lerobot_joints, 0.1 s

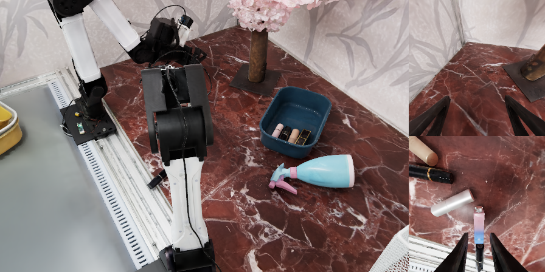R joints 70 105 71 -49 7 46, 143 16 47, 15 6 -99, 39 -92 0, 39. L joints 0 87 23 40 -18 -7, 379 353 90, 86 30 -40, 32 -95 -3, 93. Camera -127 -553 738, 36 59 -72, 85 -52 0
{"right_j1.pos": 69.8, "right_j2.pos": 105.3, "right_j3.pos": 70.6, "right_j4.pos": -49.2, "right_j5.pos": 7.0, "right_j6.pos": 45.9, "right_grip.pos": 42, "left_j1.pos": 0.1, "left_j2.pos": 87.4, "left_j3.pos": 22.9, "left_j4.pos": 39.7, "left_j5.pos": -17.9, "left_j6.pos": -6.8, "left_grip.pos": 100}

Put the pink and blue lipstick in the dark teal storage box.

{"right_j1.pos": 70.1, "right_j2.pos": 106.2, "right_j3.pos": 69.9, "right_j4.pos": -47.7, "right_j5.pos": 7.3, "right_j6.pos": 47.8, "right_grip.pos": 43, "left_j1.pos": 0.1, "left_j2.pos": 87.4, "left_j3.pos": 22.9, "left_j4.pos": 39.7, "left_j5.pos": -17.9, "left_j6.pos": -6.8, "left_grip.pos": 100}
